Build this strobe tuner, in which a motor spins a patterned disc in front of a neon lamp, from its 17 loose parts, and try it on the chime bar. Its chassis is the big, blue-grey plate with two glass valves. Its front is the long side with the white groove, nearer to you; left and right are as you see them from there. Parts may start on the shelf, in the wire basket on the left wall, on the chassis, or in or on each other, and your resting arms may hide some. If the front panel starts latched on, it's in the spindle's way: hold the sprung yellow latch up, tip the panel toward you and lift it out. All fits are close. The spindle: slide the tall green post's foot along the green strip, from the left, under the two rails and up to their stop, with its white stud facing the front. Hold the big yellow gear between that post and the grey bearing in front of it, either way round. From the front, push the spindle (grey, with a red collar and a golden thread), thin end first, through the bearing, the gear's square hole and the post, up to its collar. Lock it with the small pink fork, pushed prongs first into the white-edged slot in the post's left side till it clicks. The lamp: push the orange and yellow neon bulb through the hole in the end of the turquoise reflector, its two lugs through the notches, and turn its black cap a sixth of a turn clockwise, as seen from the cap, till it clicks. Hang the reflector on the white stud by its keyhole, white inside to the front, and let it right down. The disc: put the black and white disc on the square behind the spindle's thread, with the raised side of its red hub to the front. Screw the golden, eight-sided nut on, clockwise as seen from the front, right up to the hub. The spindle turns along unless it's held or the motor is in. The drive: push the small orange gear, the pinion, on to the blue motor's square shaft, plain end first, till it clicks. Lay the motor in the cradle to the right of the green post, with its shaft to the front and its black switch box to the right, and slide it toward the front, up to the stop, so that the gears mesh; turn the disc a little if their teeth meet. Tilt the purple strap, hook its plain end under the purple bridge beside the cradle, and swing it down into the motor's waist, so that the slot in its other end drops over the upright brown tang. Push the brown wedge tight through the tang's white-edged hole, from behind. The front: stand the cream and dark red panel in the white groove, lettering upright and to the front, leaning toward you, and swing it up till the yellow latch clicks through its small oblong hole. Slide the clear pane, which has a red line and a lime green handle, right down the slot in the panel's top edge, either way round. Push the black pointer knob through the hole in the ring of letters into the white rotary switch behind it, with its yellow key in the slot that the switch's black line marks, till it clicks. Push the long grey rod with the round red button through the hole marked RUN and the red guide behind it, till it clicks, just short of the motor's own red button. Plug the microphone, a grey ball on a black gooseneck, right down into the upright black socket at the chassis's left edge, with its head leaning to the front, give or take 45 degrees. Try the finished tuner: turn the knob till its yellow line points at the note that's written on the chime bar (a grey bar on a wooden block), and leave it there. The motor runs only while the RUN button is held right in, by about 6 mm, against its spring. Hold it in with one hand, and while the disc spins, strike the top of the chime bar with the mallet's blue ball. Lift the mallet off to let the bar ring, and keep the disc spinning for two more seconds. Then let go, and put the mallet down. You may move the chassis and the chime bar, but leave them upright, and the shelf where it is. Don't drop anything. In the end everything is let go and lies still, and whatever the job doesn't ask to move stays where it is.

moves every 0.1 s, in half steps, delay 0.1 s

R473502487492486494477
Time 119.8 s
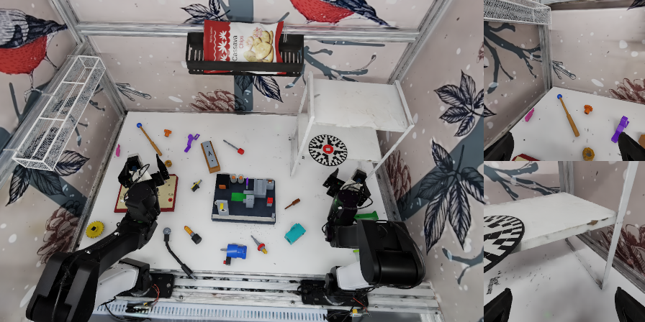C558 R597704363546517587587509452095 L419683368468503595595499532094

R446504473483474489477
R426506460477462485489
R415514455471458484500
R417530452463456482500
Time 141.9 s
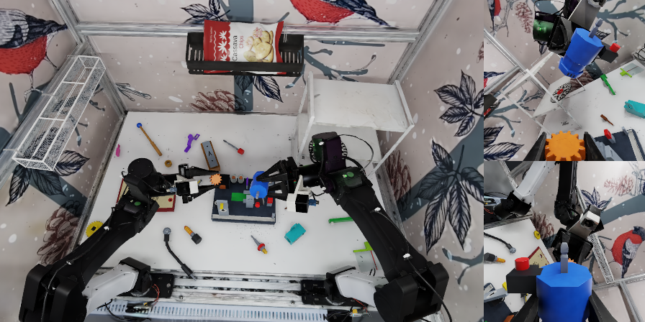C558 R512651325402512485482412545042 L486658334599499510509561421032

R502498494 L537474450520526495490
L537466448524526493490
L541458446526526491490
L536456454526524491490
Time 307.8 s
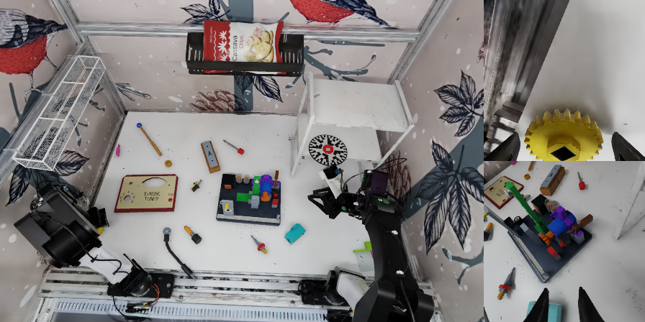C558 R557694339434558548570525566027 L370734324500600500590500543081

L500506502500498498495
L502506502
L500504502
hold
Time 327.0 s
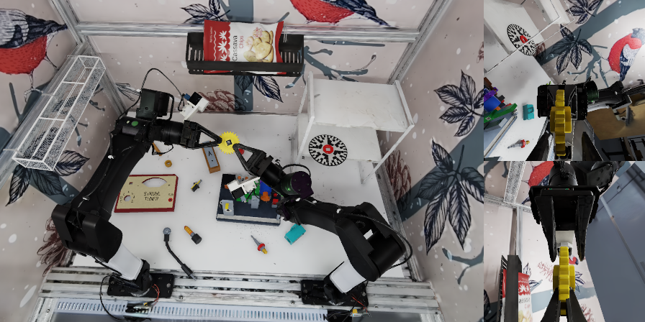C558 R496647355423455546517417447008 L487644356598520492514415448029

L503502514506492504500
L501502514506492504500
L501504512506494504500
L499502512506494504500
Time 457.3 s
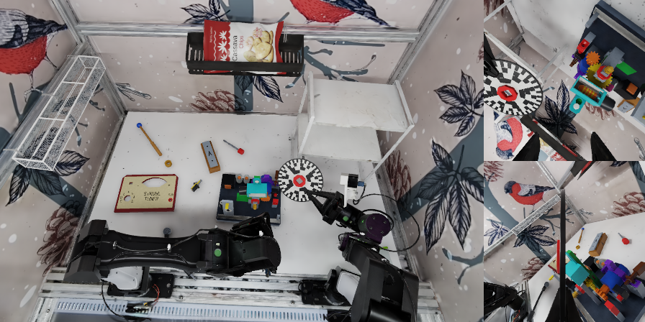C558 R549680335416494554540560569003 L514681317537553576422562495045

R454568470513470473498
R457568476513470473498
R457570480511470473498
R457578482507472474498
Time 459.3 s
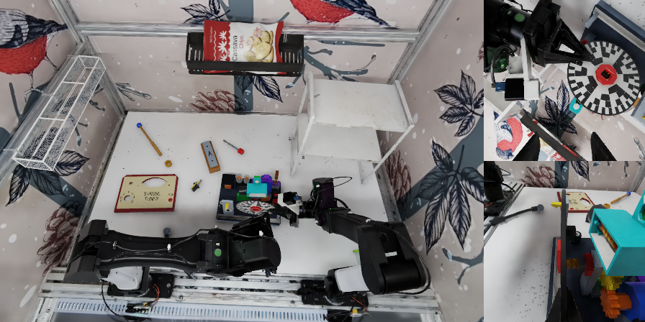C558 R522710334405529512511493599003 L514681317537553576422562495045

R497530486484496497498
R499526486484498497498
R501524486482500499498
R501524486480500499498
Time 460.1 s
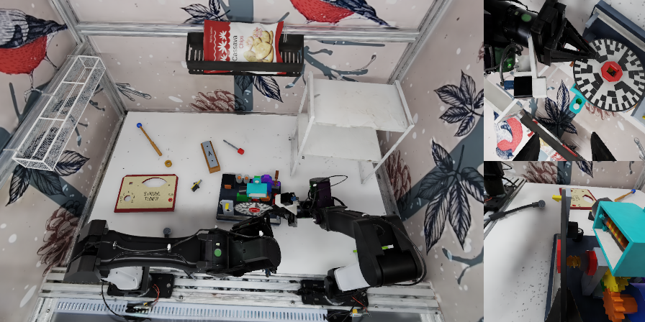C558 R522713334406531510509494599003 L514681317537553576422562495045

R501508488488500501498
R501506490492500500498
R502504492494500500498
R500502494
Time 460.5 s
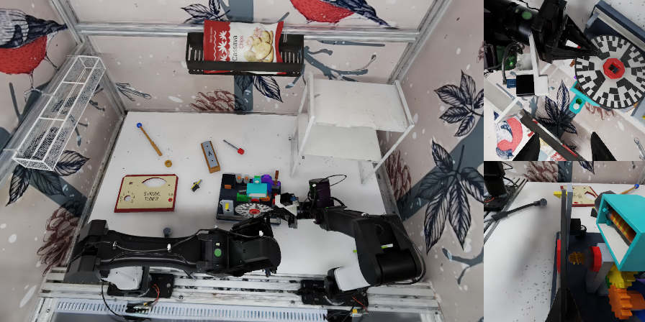C558 R522714333406532509509498600003 L514681317537553576422562495045

R500502494
R500500496
hold
hold
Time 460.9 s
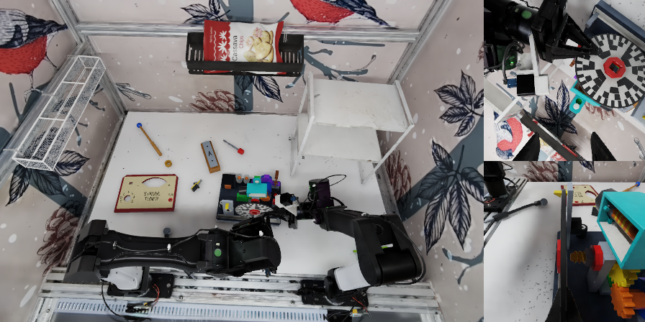C558 R522714332406532509509499600003 L514681317537553576422562495045

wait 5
R500498504
R500500508
R501500512502500498498
R499500514
R499496516
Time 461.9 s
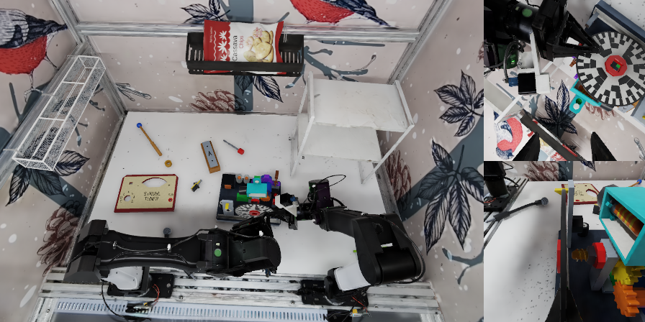C558 R522715332406533508509501600003 L514681317537553576422562495045

R499496516
R499496514
R499496512
R499496512
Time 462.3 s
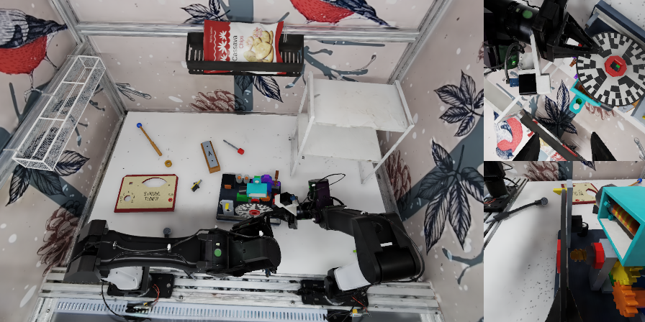C558 R522714333406533508509501600003 L514681317537553576422562495045

R499496512506500498498
R499498510
R500500508
R502502504
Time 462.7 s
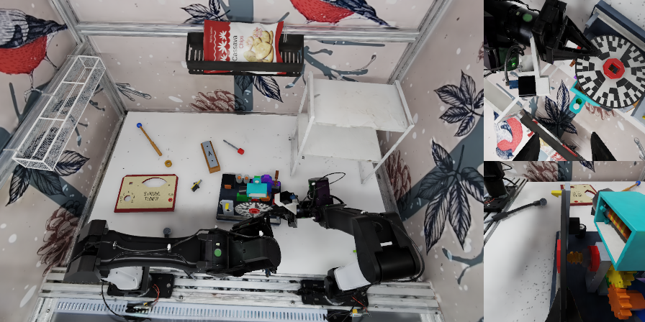C558 R522714334406532509509499600003 L514681317537553576422562495045

R502502504
hold
hold
hold
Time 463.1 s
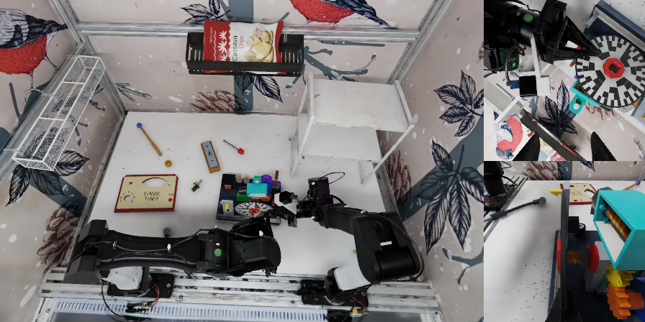C558 R522714334406533509509499600003 L514681317537553576422562495045

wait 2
R500500502
R502500504
R502500506
R502500508
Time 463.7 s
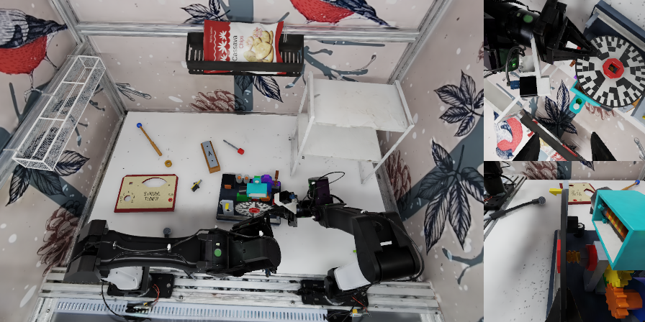C558 R522714335406534509509498600003 L514681317537553576422562495045

R502502508
R504502508500502500498
R505502510
R505500514
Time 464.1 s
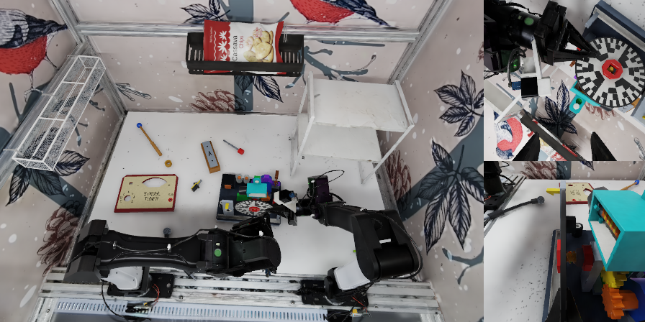C558 R522714336406534509509498600003 L514681317537553576422562495045

R505500520
R505500520
R505502514
R503500514
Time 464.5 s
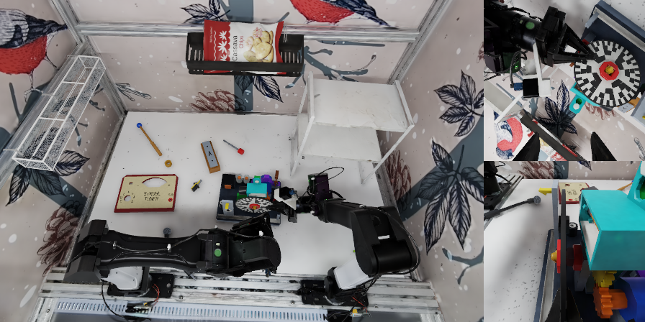C558 R522714339406534510510498600003 L514681317537553576422562495045

R503500514
R503500512
R503498514
R503498516
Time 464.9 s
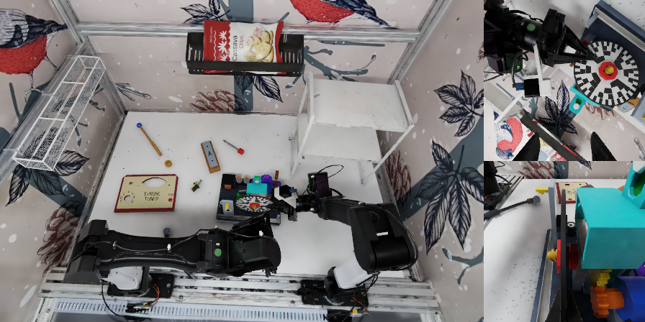C558 R523714339406534509509499600003 L514681317537553576422562495045

R503498516
R503498516
R503498516
R503498516
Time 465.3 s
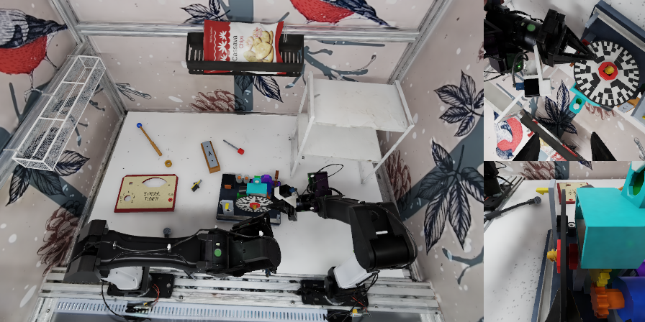C558 R523714339406533508508500600003 L514681317537553576422562495045

R503498516506504500498
R503498514506504498498
R503496514506504498498
R500498504
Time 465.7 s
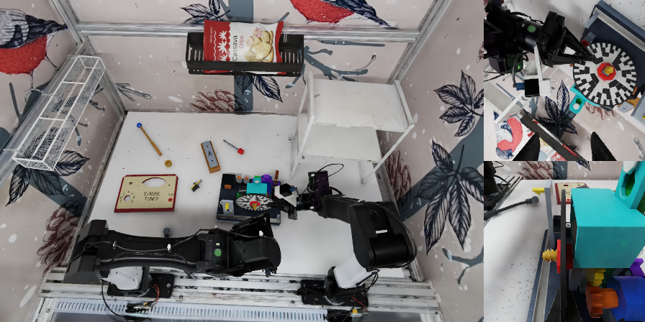C558 R523714340406533509509499600003 L514681317537553576422562495045

R500498504
R500498504
R500498504
R500498504
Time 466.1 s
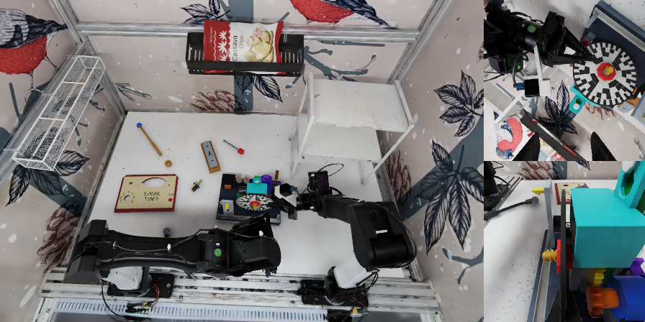C558 R523714340406533509509500600003 L514681317537553576422562495045

R500498504
R500498504
R500498504
R500498504
R500498504
R500498504 L487500521496484494500
R500498504 L474500541493470486500
R500498504 L463500554489458481500
R500498504 L457498562489452479500
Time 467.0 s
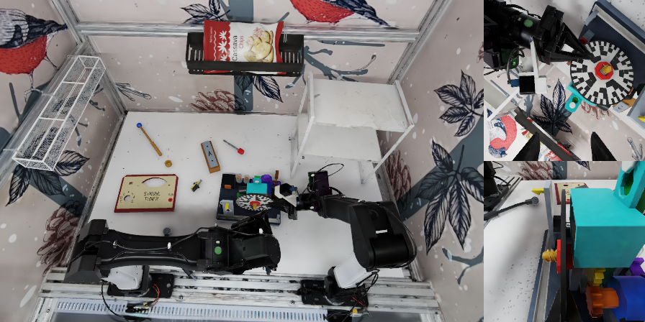C558 R523714340406533509509500600003 L512681320533554578424564488045

R500498504 L459498560491450476500
R500498504 L459498560491450476500
R500498504 L457502562491450476500
R500498504 L457500562493448474500
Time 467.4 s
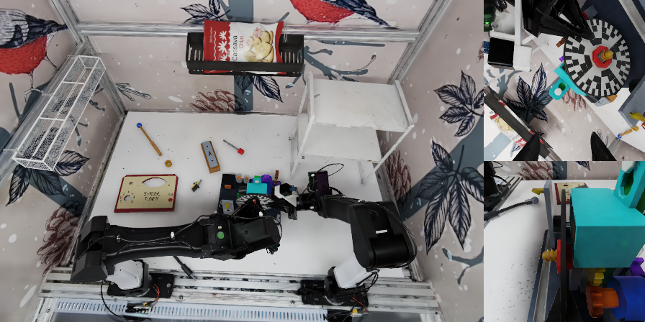C558 R523714340406533509509500600003 L506681330519556581439571465045

R500498504 L457500560493448474500
R500498504 L457502558495450474500
R500498504 L455502557495450474500
R500498504 L453504557495450474500
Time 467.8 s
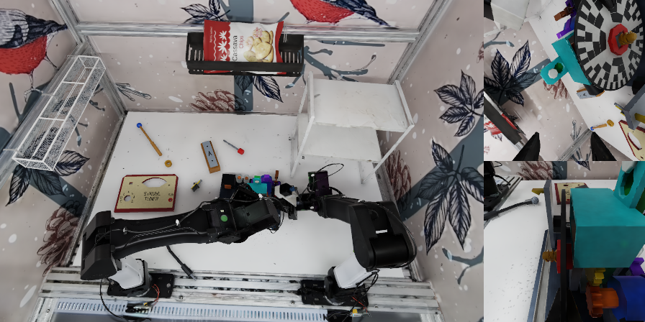C558 R523714340406533509509500600003 L500682340506557582460576449045

R500498504 L455504555495450474500
R500498504 L455506553494450472500
R500498504 L455508551494450472500
R500498504 L454510547494452472500
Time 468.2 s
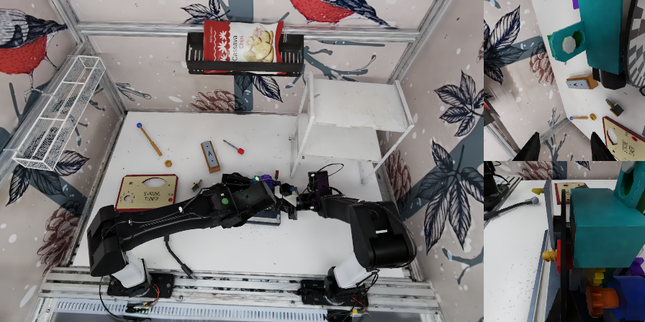C558 R523714340406533509509500600003 L493682349493559580485579441045

R500498504 L454512545492452472500
R500498504 L454516543492454472500
R500498504 L454518541492454472500
R500498504 L454520539492454472500
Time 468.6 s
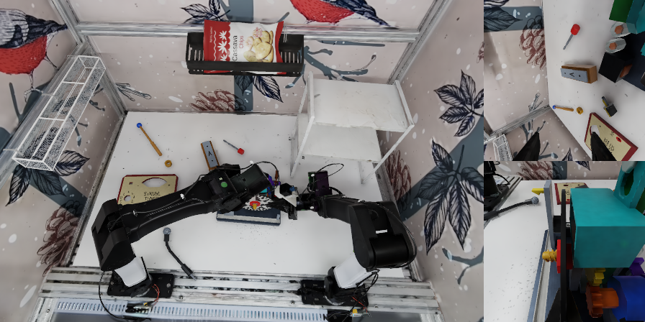C558 R523714340406533509509500600003 L486683357482562577511578439045

R500498504 L454520537492452472500
R500498504 L454520537492452472500
R500498504 L454522535492452472500
R500498504 L452522531492452472500
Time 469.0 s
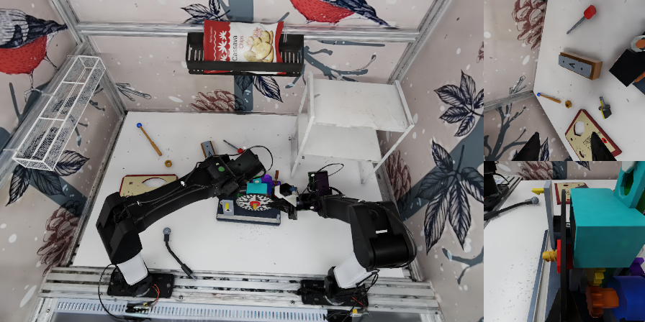C558 R523714340406533509509500600003 L479685365474566570536574444045

R500498504 L452524529492454472500
R500498504 L453524527494454472500
R500498504 L453526525494452472500
R500498504 L453528525494452472500
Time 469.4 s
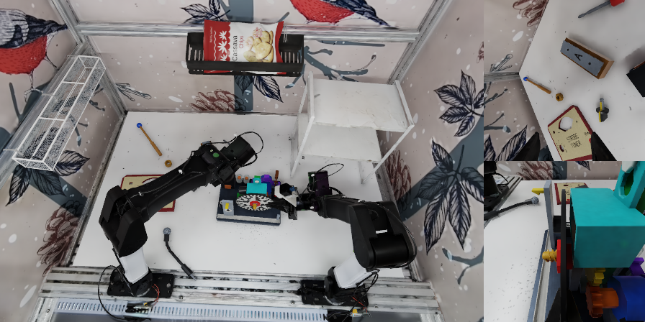C558 R523714340406533509509500600003 L472688370468571563559567454045

R500498504 L453528523493452474500
R500498504 L453528521493452474500
R500498504 L455528519493452474500
R500498504 L453530515493452474500
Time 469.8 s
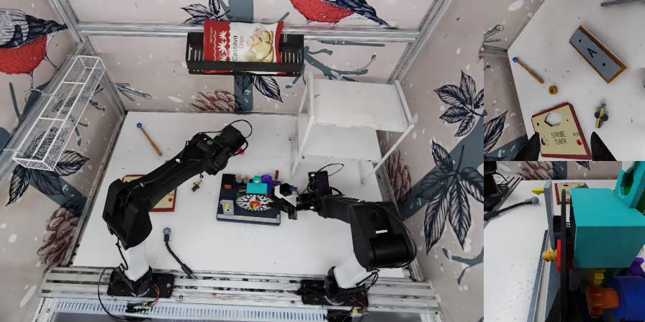C558 R523714340406533509509500600003 L465691375464575555575559469045

R500498504 L453532513493452474500
R500498504 L453532513493452474500
R500498504 L455532513493452474500
R500498504 L457534510493452474500
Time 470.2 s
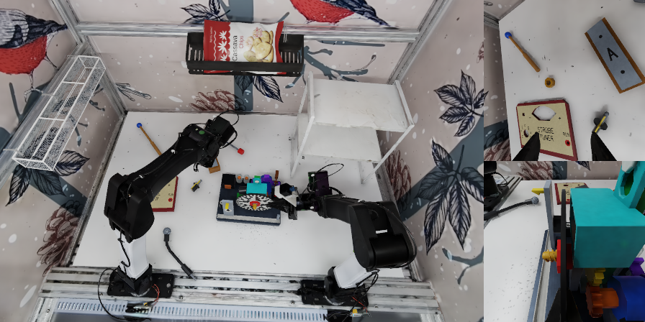C558 R523714340406533509509500600003 L457695380462581544588546491045

R500498504 L458534508491452474500
R500498504 L458534506491452474500
R500498504 L458534506491452474500
R500498504 L458534502491452474500
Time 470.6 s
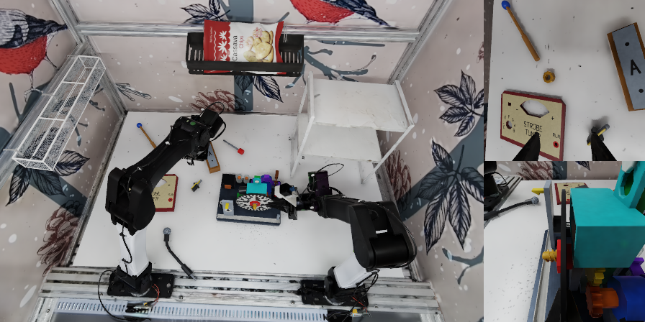C558 R523714340406533509509500600003 L450698383463586535593534513045

R500498504 L460536502491450474500
R500498504 L462536502491450474500
R500498504 L464536500489452475500
R500498504 L466536498489452475500
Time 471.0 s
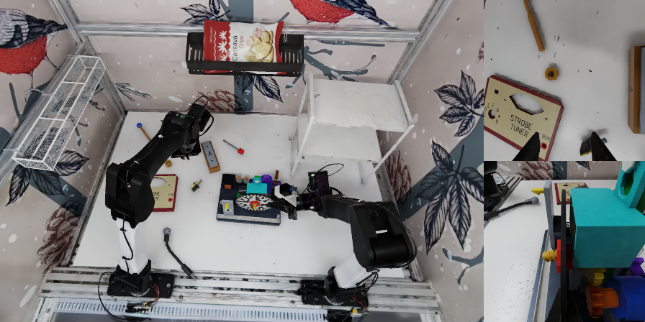C558 R523714340406533509509500600003 L443703386467591526590522537045

R500498504 L466536498488452473500
R500498504 L466536498488450473500
R500498504 L468536498486450473500
R500498504 L470536498487450475500
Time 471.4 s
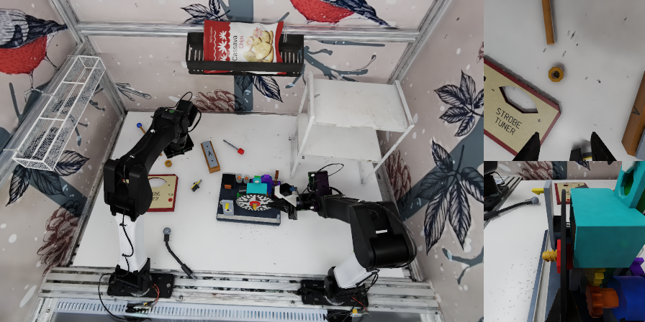C558 R523714340406533509509500600003 L438706389473594519582513555045

R500498504 L472536496486452473500
R500498504 L472538494484452473500
R500498504 L472536496484452473500
R500498504 L472538500484452473500
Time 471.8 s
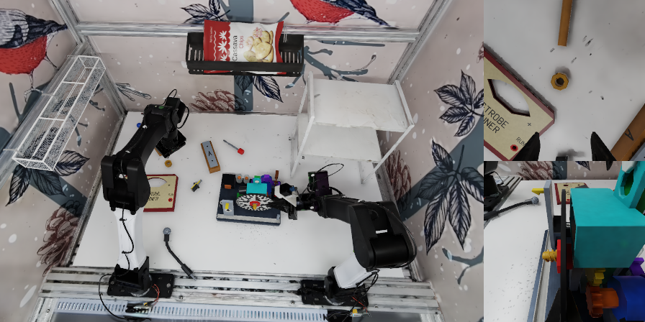C558 R523714340406533509509500600003 L432710392482598512567503574045

R500498504 L476538499484454473500
R500498504 L480536499485458475500
R500498504 L488530495485464477500
R500498504 L493528490485474483500
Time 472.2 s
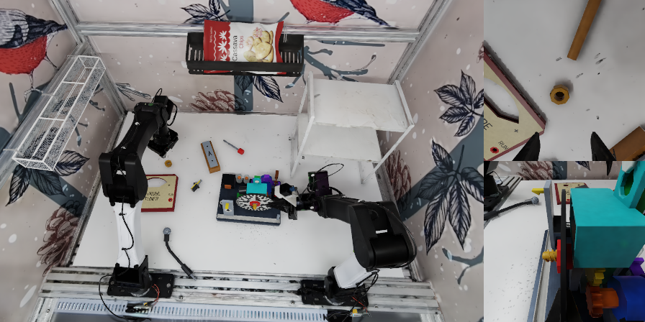C558 R523714340406533509509500600003 L427715396492599507547497588045

R500498504 L499528484485480485500
R500498504 L499528482485486489500
R500498504 L497528482485486489500
R500498504 L495530484487488491500
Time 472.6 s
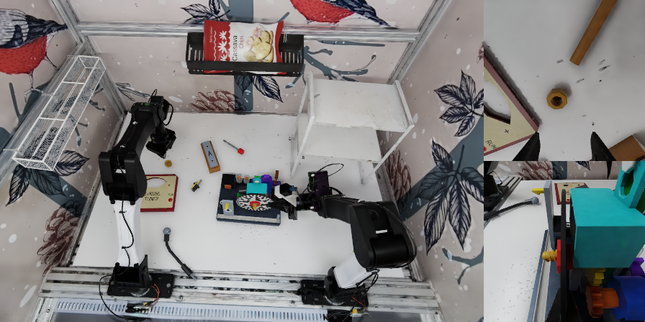C558 R523714340406533509509500600003 L426718396496600505539497592045

R500498504 L493530486487488491500
R500498504 L495526486489490491500
R500498504 L499524484488494493500
R500498504 L501522482488496495500
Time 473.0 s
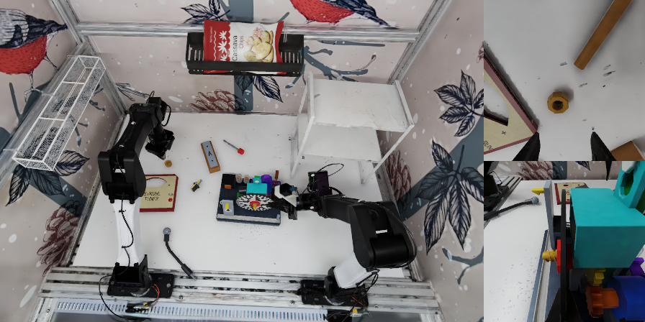C558 R523714340406533509509500600003 L425719397499600505535496594045

R500498504 L501520482488498497500
R500498504 L501518482488498497500
R500498504 L501516482488498497500
R500498504 L501514482490498497500
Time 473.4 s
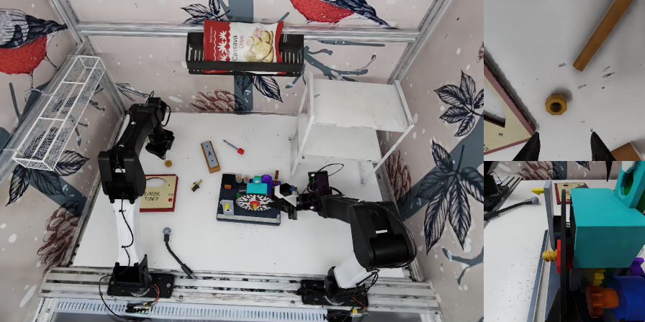C558 R523714340406533509509500600003 L425721397499600503534497594045

R500498504 L499506486492498496500
R500498504 L499500490
R500498504 L500500492
R500498504
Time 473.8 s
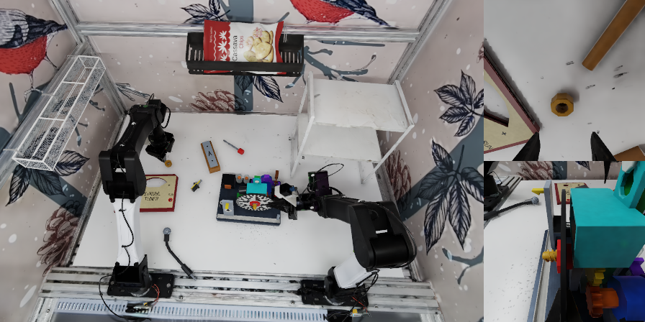C558 R523714340406533509509500600003 L425722395501600500534500594045

R500498504
R500498504
R500498504
R500498504 L500528498502498504500
R500498504 L502550496504498508500
R500498504 L502550498504498508500
